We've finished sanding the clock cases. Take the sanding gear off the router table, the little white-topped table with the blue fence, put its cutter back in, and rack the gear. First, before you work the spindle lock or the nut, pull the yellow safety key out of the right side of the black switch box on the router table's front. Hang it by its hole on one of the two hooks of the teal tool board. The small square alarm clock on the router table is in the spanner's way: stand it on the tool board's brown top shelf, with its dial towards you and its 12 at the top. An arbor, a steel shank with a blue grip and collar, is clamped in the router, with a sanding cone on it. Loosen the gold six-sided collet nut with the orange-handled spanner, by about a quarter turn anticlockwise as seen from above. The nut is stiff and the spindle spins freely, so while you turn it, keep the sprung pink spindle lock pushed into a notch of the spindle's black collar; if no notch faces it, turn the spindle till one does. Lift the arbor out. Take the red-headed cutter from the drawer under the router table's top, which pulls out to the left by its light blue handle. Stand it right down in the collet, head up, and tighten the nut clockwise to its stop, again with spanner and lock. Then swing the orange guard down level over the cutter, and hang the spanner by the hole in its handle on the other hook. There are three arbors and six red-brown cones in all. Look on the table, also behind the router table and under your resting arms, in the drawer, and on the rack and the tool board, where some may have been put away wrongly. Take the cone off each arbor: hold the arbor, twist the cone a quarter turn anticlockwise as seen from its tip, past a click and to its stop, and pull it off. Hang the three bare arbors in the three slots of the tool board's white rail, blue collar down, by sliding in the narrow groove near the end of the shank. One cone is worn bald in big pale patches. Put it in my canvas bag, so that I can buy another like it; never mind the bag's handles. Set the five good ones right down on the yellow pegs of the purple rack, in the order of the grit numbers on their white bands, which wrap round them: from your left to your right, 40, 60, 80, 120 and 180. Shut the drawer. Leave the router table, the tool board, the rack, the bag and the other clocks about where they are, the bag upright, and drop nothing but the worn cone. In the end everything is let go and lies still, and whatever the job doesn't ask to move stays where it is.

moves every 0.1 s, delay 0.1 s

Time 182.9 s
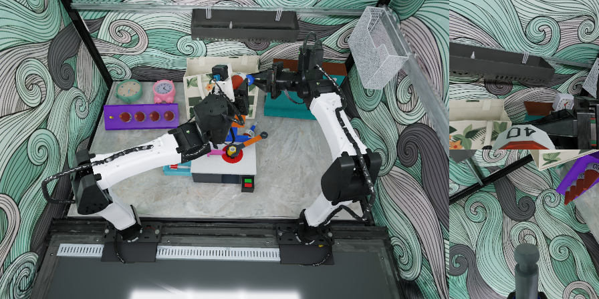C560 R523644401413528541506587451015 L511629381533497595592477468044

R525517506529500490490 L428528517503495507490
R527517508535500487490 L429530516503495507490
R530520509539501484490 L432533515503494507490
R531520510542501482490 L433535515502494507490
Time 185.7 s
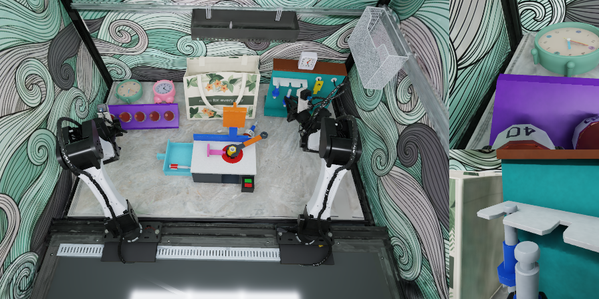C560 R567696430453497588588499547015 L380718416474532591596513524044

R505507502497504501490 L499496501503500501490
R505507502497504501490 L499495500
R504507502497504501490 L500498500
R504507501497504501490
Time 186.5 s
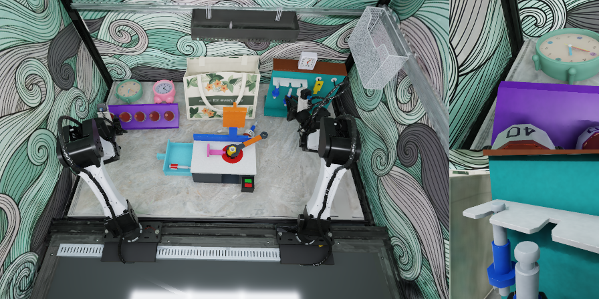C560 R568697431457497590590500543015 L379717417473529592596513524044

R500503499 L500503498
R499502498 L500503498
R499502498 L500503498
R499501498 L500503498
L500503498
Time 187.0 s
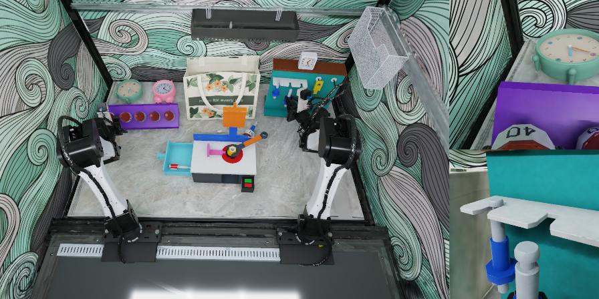C560 R568697431458498591591500542015 L379716417473529592596513524044

L500503498
L501502499
hold
hold
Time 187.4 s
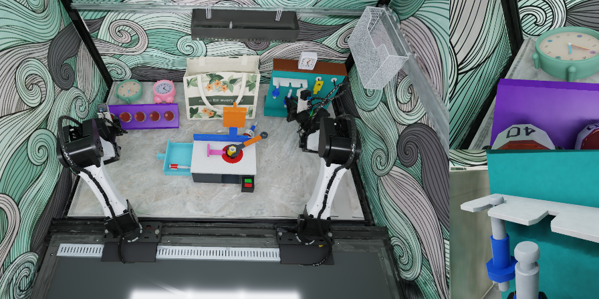C560 R568698431458498591591500542015 L379717416473529592596513524044

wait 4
R500490501502501500490 L500501500
R501482503503501499490 L499502501
R501482504503502500490 L499503502
R501482505502502500490 L499504502
R502484507502503500490 L499502503
R502485509502503500490 L499500504
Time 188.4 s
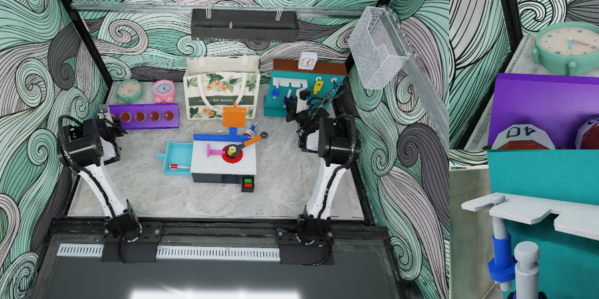C560 R568698431458499591591501542015 L380719416473531591596513524044

R503486510502503500490 L499498505
R503487510502503500490 L499497506
R503489508 L499495506503501501490
R503491507 L498493506503501501490
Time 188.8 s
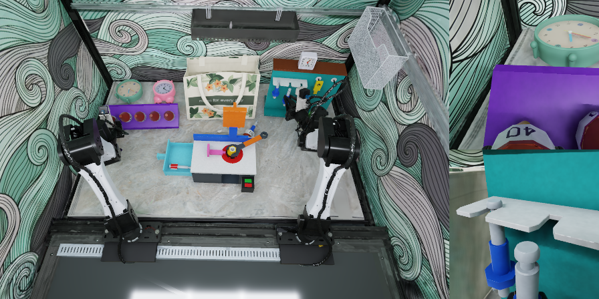C560 R568697432459499591591501541015 L380721416474532591596513523044

R503491506 L498491506504501501490
R503491506 L499490506504501501490
R503491505 L499491506503501501490
R503491505 L499492506503501501490
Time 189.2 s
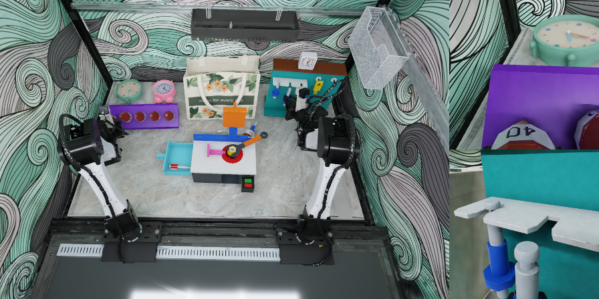C560 R568697433460499592592501540015 L380721416474532591597513523044

R502492504 L499492505
R501494502 L499494504
R501496501 L499497502
R500496500
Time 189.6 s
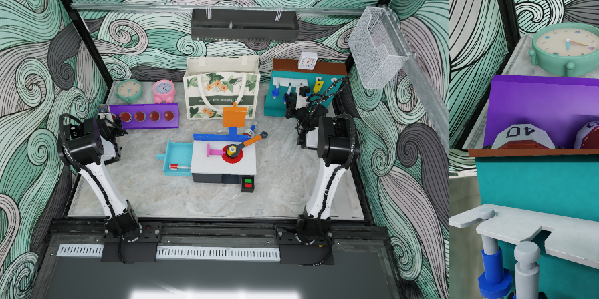C560 R568696434461499592592501539015 L380719418475529592597513522044

R500496500
R500496500
R500495500
R500496500
R500496500
R500496500
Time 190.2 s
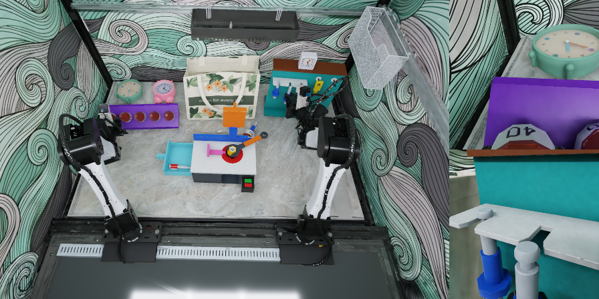C560 R568696434461499592592501539015 L380719418475529592597513522044

R500497500
hold
hold
hold
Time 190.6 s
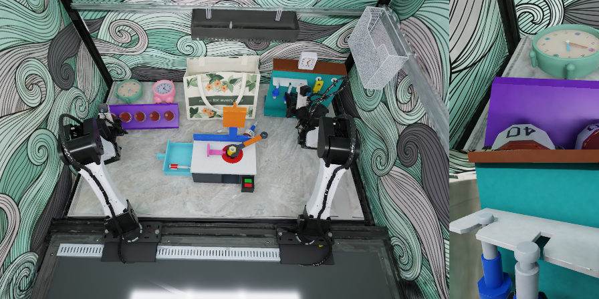C560 R568695434461498592592501539015 L380719418475529592597513522044

hold
R501501501499502500490
R502501503499504500490
R502501504500506500490
R501500504500507500490
R502500504500507500490
R503500504500508500490
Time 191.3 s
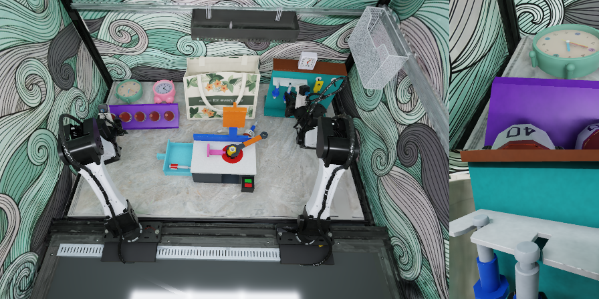C560 R568695435465498594594501535015 L380719418475529592597513522044

R504500504500509500490
R504500505500509500490
R503501504500509500490
R503502504500509500490
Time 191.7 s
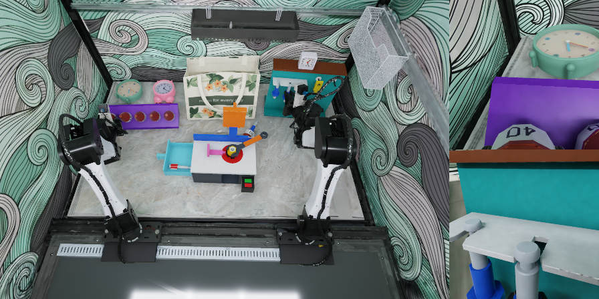C560 R568695436472498596596502528015 L380719418475529592597513522044

R504505504499507500490
R503508504498504500490
R502511504498502500490
R502513504
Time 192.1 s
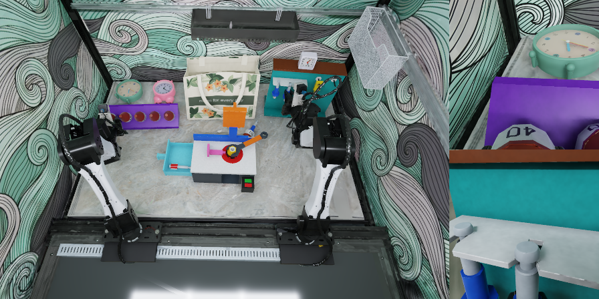C560 R569695437477498597597502523015 L380719418475529592597513522044

R501517504497501500490
R501520505496500500490
R501522505496500500490
R502522506496500500490
